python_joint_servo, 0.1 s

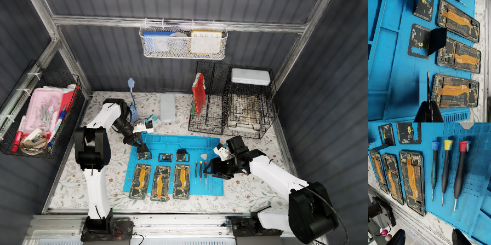R joints 19 77 41 -36 -36 29, 210 -126 94, 3 64 -77, -5 -77 -64, 50. L joints -4 129 107 -91 33 81, 346 190 98, -37 -53 -76, -88 -7 47, 1. Camera -95 23 932, 57 -4 -82, -3 -100 3
right.servo_j([0.330, 1.346, 0.715, -0.631, -0.621, 0.499])
right.gripper.move(0.050)
left.servo_j([-0.071, 2.252, 1.864, -1.580, 0.571, 1.414])
left.gripper.move(0.001)

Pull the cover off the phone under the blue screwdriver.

right.servo_j([0.326, 1.315, 0.692, -0.627, -0.616, 0.495])
right.gripper.move(0.051)
left.servo_j([-0.064, 2.357, 1.957, -1.601, 0.565, 1.428])
left.gripper.move(0.000)
